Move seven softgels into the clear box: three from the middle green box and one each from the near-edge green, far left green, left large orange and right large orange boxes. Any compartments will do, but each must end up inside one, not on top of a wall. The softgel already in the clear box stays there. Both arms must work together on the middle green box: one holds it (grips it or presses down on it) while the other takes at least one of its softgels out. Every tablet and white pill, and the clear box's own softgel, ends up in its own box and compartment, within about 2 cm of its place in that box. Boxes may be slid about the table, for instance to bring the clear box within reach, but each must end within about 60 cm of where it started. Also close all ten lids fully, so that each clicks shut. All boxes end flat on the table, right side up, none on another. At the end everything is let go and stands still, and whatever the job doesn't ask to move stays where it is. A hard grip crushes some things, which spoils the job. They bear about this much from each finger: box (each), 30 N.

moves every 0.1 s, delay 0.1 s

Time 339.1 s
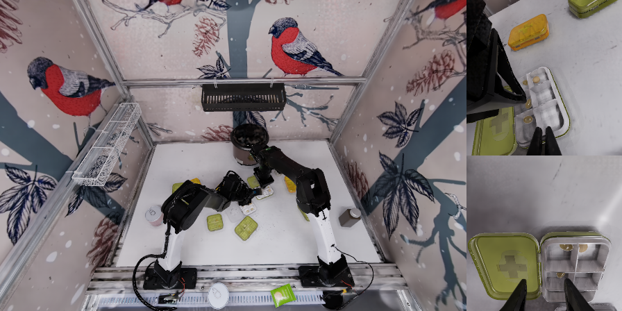C550 R534714378497600498535500406036 L526716364582551527508535407003

R500506497 L494513494496500504500
R500503497 L494513494496500504500
R500503498 L495513494496500504500
R500503498 L494514494496500504500
R500503498 L494513494496500504500
R500503498 L494513494496500504500
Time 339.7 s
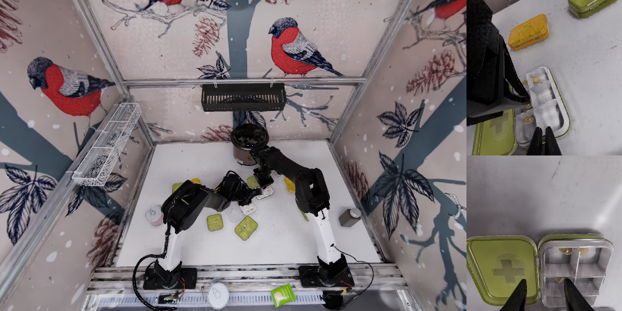C550 R534715377497600498535499406036 L526716364582551527508535407003

R500502498 L494513494496500504500
R499501498 L495514494496500504500
R499501498 L495513494496500504500
R500501498 L494513494496500504500
L494514494496500504500
L494513494496500504500
R500500497 L495513494496500504500
R501500496498500500500 L494514494496500504500
R501500495 L494513494496500504500
R501500494497499499500 L495513494496500504500
R501500494 L494514494496500504500
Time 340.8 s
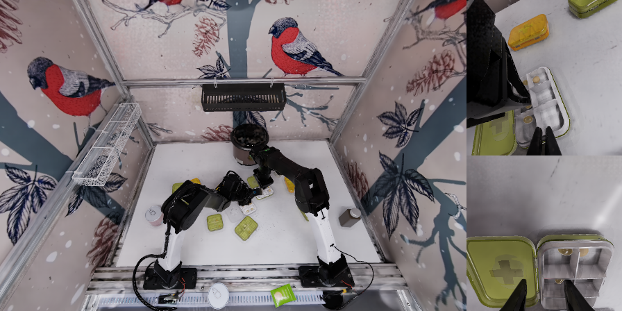C550 R534715377498600497535498406036 L526716364582551527508535407003

R501500495 L495513494496500504500
R500499497 L494513494496500504500
R500499498 L494513494496500504500
R500500498 L494513494496500504500
